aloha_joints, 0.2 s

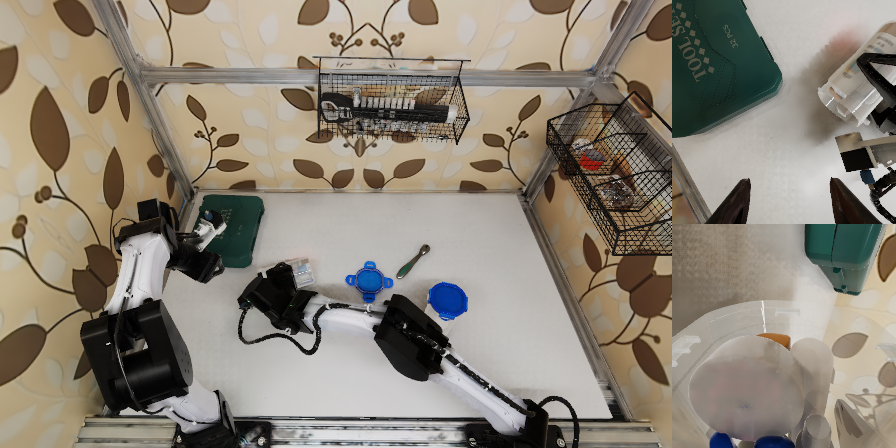R joints 64 153 122 -18 47 -61, 378 208 45, 86 11 -50, 47 21 86, 72. L joints 20 90 73 -56 20 47, 340 370 163, 40 -23 -89, -50 -87 0, 59. Camera -134 67 885, 64 1 -77, 1 -100 0
[0.357, 1.567, 1.277, -0.975, 0.345, 0.813, 0.62, 1.119, 2.666, 2.136, -0.306, 0.823, -1.056, 0.75]

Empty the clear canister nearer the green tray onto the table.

[0.357, 1.567, 1.277, -0.975, 0.345, 0.813, 0.61, 1.125, 2.685, 2.200, -0.373, 0.946, -1.164, 0.64]
